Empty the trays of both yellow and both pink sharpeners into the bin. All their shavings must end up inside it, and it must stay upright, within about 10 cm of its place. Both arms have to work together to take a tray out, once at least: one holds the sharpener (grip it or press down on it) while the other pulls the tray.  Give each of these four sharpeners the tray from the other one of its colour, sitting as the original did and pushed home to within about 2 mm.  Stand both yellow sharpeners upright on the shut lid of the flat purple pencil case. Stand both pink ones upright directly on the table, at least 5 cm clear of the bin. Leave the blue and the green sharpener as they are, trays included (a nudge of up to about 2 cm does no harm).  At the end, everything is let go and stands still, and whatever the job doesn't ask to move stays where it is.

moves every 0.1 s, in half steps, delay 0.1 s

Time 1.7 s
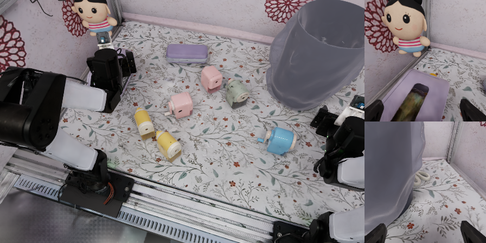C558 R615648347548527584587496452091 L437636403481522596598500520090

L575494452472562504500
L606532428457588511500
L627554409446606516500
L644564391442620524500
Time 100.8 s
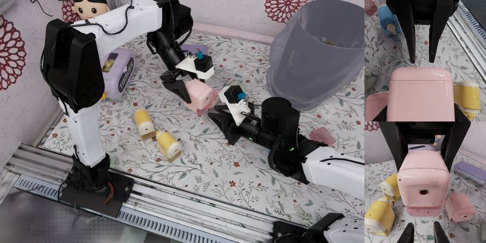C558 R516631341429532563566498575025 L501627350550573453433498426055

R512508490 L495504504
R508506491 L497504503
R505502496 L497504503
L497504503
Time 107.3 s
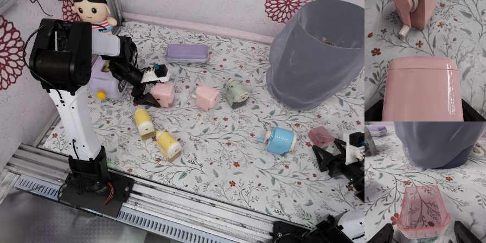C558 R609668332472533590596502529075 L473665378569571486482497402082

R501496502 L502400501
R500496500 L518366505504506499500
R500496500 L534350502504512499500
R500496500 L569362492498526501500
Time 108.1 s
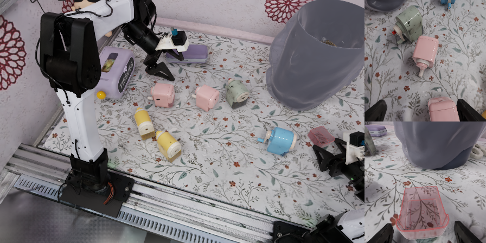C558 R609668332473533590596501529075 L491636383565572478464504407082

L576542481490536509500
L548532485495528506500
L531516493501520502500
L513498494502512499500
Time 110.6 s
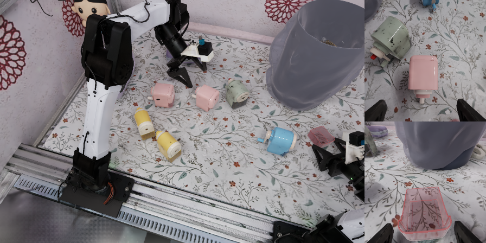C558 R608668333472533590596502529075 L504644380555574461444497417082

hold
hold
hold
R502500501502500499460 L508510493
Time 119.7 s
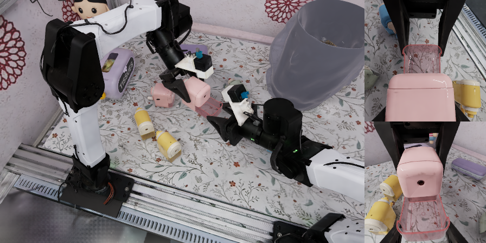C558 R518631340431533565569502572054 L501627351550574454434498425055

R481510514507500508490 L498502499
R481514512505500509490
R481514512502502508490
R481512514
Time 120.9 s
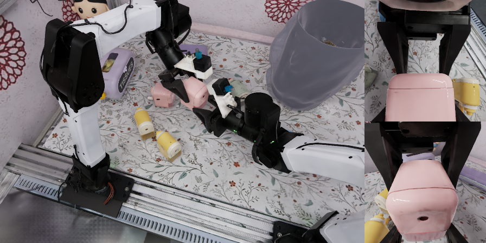C558 R508632348429527565568502573054 L500628351549575454434497425055

L505498494
L505498494
R502504499 L505498494
R502504499 L505498494
L505498494
R502504499 L505498496
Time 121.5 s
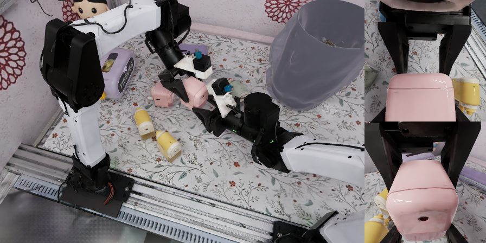C558 R508632348429527565568502573054 L500628351549575455434497425055

L505498496
R501504498 L505498496
L503498497
L503496495
L503496497
L503496497
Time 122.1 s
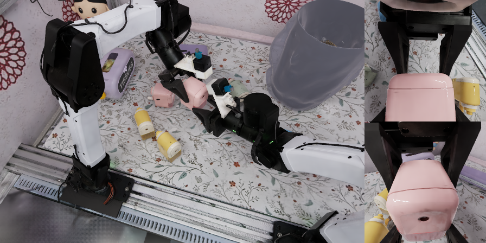C558 R508632348430528566569503573054 L500628351549575454434497425055

L503496497
R500502500500500500519 L503496497
R500502500500500500519 L503496497
R500502500500500500516 L501496498
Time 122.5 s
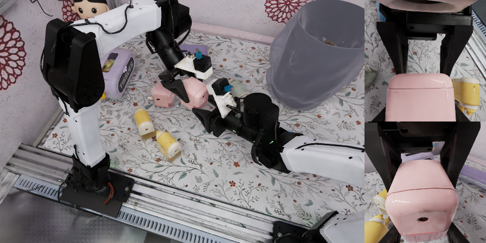C558 R508632348430528566569503572064 L500628351549574454433497426055

R502506499 L494500508
R506512498 L484504517503494503490
R506512498 L484504517503494503490
R513512494 L489504512
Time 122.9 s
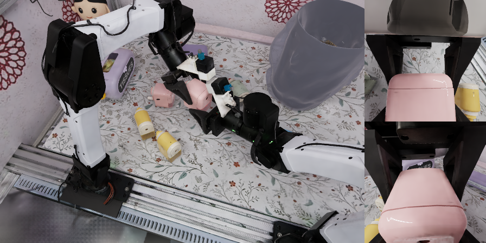C558 R508631348430526566569503572072 L502627349550572452432497426055

R519512488 L492504507
R534512473 L495502504
R550518459 L497502503
R549522462494498495500 L497502503
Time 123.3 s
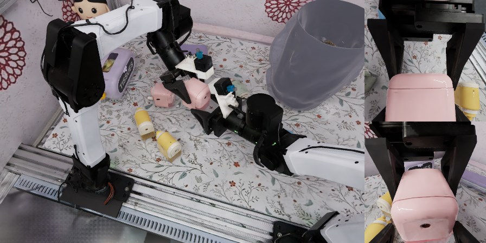C558 R510629346430524567569503572072 L501628350550573453433497425055

R538526467494498494500 L497500503
R521530479491496492500
R512538484491496492500
R509538489491498492500
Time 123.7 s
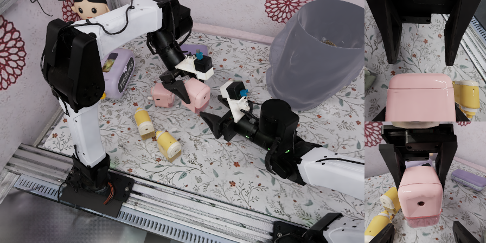C558 R515627343429523567569503572072 L501628350549574453433497426055

R509538489491498492500
R508534491493498492500
R508534491493498492500
R506528492493498492500
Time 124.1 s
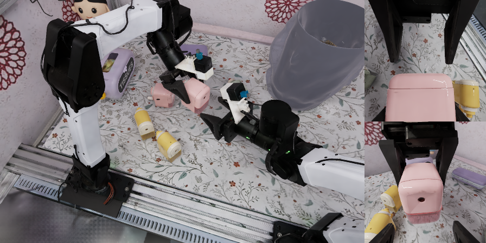C558 R515629342429524567569503572072 L500628350549574453433497426055

R505522494494498494500
R501512498
R502506499
hold
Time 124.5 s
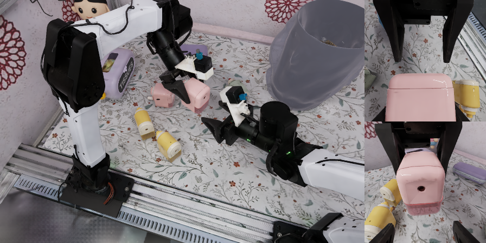C558 R516632341430528565569503573072 L501628350549574453433497426055

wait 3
R508496491
R516492485
R539482463 L510506499500496500490
R556470445 L520512498500492500490
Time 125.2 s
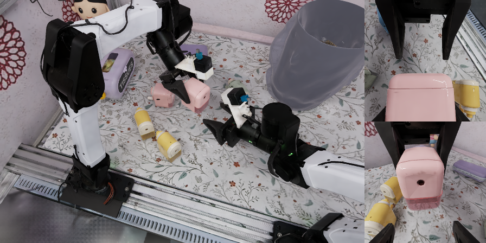C558 R518632340430529565569503573072 L501628350549574454433497425055

R567464433501498498500 L546534492499480498490
R566468429496496493500 L570550489499470498490
R549488443490494488500 L607570486498454494490
R532512455485494486500 L635578496500440492490
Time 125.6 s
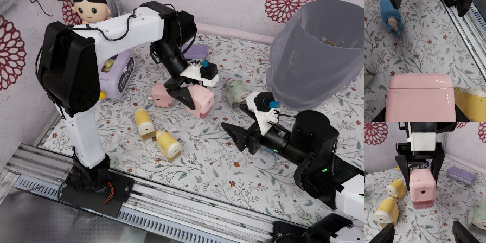C558 R529622331430523568570500572072 L505634347552574457440496420055

R513526473483494486500 L649582507503432489490
R504520486487494491500 L656576519505426488490
R500502494494496495500 L637566531508434485490
R498488499 L617560540507444483490
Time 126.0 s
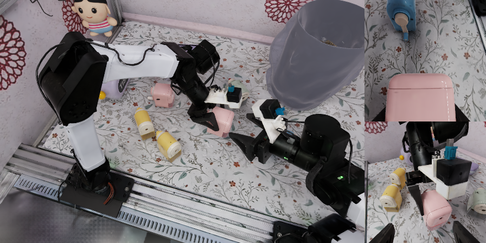C558 R532626326431533564568502573072 L522649340559575470463493407055

R496482501 L579568541506460486490
R494478502 L550574539505472490490
R495478504 L534562529506484492490
R497484503 L530546522508492491490
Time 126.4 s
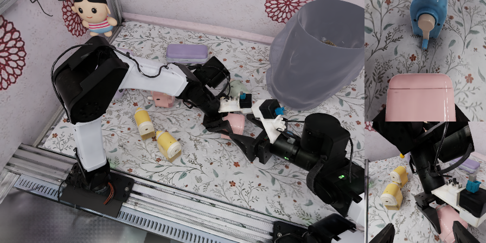C558 R532626326430534563568501574072 L531659342565574482480493402055

R498492501 L526528517508494491490
L523518514508496493490
L520514511507498496490
L517516509505498496490
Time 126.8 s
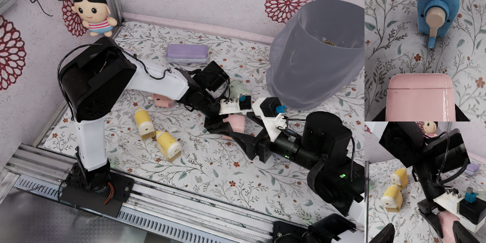C558 R532624326430533564567501574072 L532662343567573484482495402055

L516516510
L516516510
L513514509503498497528
L508512506504500499528
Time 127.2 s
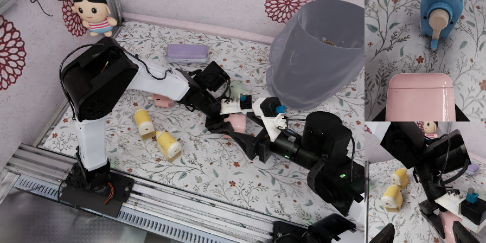C558 R532624326430533564567501574072 L533662344568572485483496402057

L505514503502500501523
L502512499
L500494500
L500476500
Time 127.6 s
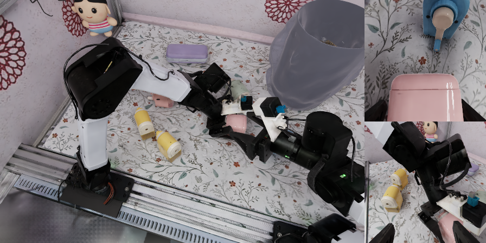C558 R532624326430533564567501574072 L534664345568572486483497401082

L498438501
L501402502
L489374504502488501500
L471364502501478504500
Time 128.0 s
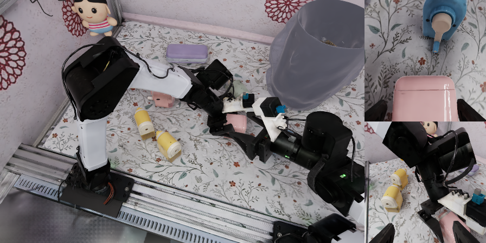C558 R532624326430533564567501574072 L535659345567573486484496401082

L435388501498452515500
L409418503493432525500
L376438506490406535500
L350454508485388540500
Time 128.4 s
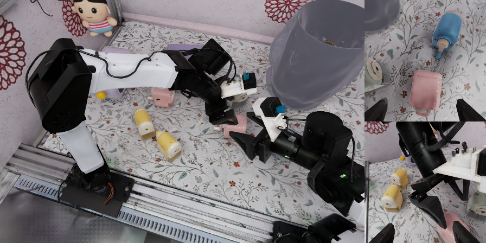C558 R532624326430533564567501574072 L529640346566575502505498400082

L330472512476372545500
L321484515472364546500
L316498515467362543496
L316498513466360538500
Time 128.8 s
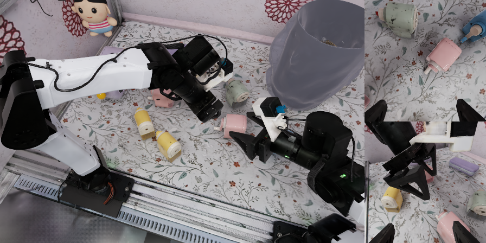C558 R532624326430533564567501574072 L510635346542587524558494419081

L314504507463360530500
L314510507463360524500
L327520501463368516500
L338528491464378511500
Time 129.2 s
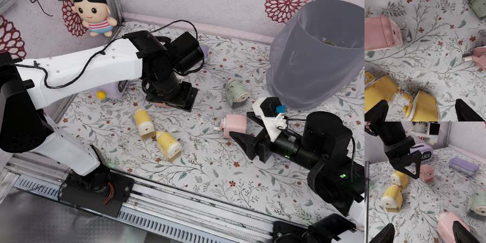C558 R532624326430533564567501574072 L488637351512596525596495474079

L363534481465398509500
L387532474466416506500
L423520473476442503500
L444510473482460501500
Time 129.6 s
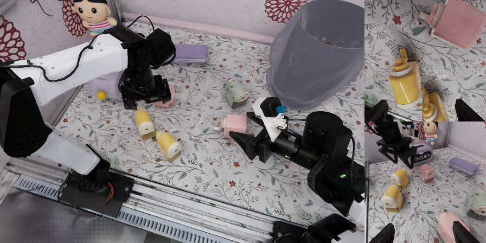C558 R532624326430533564567501574072 L469642354499599513596497527079

L464502471486478502500
L475498472490486503500
L479496473490492503500
L480496475493496504500
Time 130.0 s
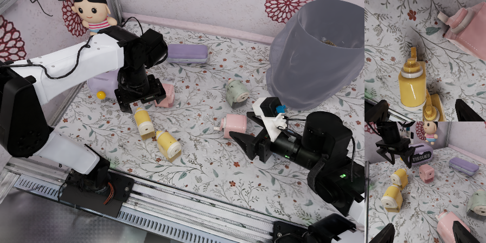C558 R532624326430533564567501574072 L466644354499600509592498538079

L480496475493496504500
L478494475493498504500
L481496479493498504500
L485498486495498504500
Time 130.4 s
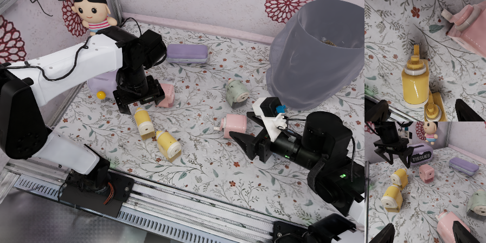C558 R532624326430533564567501574072 L465643353498600508592499539079

L491500490
L496502495
hold
hold
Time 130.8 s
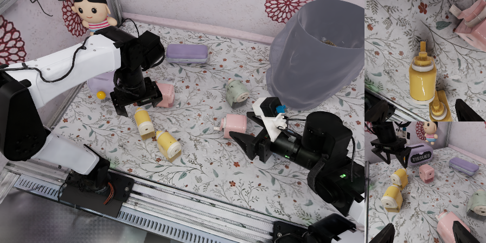C558 R532624326430533564567501574072 L464643351496600506592501540079

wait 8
R492508507 L501512504
R483516512500502500500 L499524504500502500500
R460536527500504500500 L498552507500504500500
R446548542502508501500 L497574511
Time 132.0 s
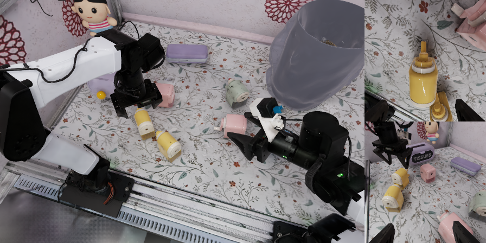C558 R529625327429533563567501575072 L463646350496600505592501540079

R441544554503510503500 L500580513
R447532558506514505500 L505574517503506497500
R462500553509512510500 L510556520505506496500
R468474552514510510500 L510544520505506496500
